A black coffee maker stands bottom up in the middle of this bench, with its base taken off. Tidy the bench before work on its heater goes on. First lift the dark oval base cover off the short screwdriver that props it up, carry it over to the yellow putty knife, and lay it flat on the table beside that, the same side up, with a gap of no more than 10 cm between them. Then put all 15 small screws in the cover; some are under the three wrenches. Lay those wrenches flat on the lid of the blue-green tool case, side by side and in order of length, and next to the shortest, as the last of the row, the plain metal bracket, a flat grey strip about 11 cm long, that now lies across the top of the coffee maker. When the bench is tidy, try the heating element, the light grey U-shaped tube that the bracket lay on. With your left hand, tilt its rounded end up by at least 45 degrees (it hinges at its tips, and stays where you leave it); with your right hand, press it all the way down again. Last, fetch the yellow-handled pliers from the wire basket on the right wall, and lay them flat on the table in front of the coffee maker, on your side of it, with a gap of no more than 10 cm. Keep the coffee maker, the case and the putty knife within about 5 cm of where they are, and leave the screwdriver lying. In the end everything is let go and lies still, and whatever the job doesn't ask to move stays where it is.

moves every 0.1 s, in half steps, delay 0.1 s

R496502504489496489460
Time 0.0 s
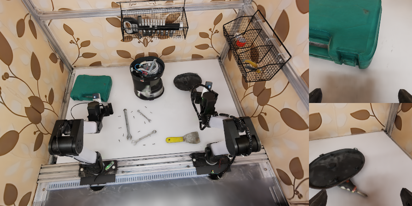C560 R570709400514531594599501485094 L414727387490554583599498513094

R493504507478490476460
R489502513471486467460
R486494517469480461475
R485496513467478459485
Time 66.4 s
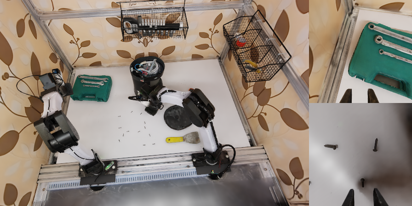C560 R491736378485598512553498585024 L369697398482571568597501525019

R485528507
R490532503
R492530501
R492526501
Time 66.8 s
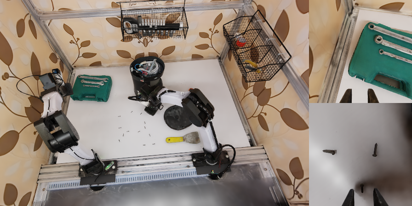C560 R490738378484598512553498585024 L369697398482571568597501525019

R490520503
R490518503
R490518503
R490518503
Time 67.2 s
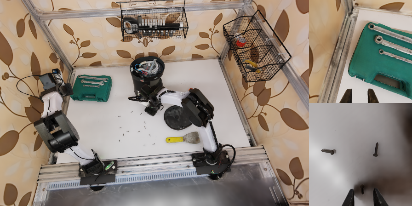C560 R490738378484598513553498585024 L369697398482571568597501525019

R492516501
R496510502
R496510502
R496510502
R496510502
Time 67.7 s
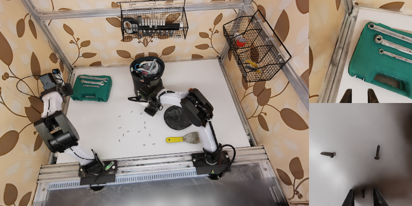C560 R490739378484598513553498584024 L369697398482571568597501525019

R496510500
R496510500
R496510502
R496510502
R498510500
R498510498
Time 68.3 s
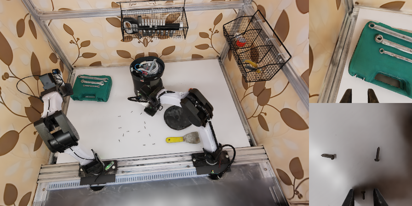C560 R489739379483598513553498585024 L369698398482571568597501525019

R500510498
R500510498500500498476
R500510498500500498476
R504510500500500496492
